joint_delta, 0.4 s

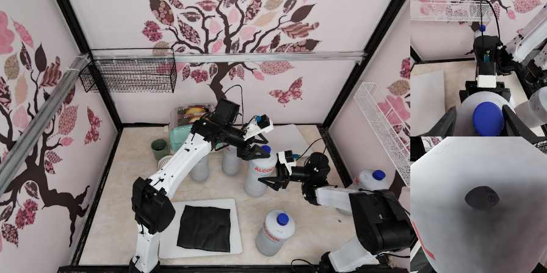R joints 6 92 35 56 -75 -1, 310 -105 224, 14 99 0, 99 -14 -1, 77. L joints -36 114 119 -46 52 33, 321 -100 339, -8 -90 -42, -100 8 2, 54. Camera -128 87 918, 66 1 -75, -1 -100 -2

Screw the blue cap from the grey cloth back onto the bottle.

R479483463524568503460 L576398423464509516501
